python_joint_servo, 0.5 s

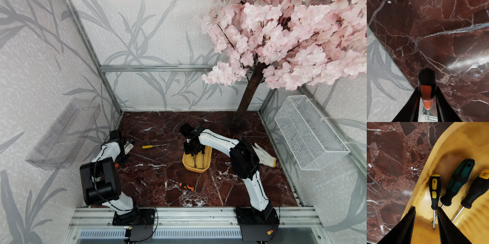R joints 43 127 102 -54 0 32, 344 17 58, 14 13 -98, 20 -97 -10, 39. L joints 18 91 54 -40 -13 47, 285 436 63, 14 27 -95, -45 -84 -31, 29. Camera -115 59 900, 64 0 -77, 0 -100 0
right.servo_j([0.757, 2.209, 1.776, -0.941, 0.003, 0.558])
right.gripper.move(0.039)
left.servo_j([0.313, 1.587, 0.948, -0.704, -0.226, 0.824])
left.gripper.move(0.029)

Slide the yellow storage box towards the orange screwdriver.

right.servo_j([0.826, 2.332, 2.178, -1.216, 0.018, 0.637])
right.gripper.move(0.040)
left.servo_j([0.087, 1.487, 1.075, -0.989, -0.234, 0.932])
left.gripper.move(0.000)
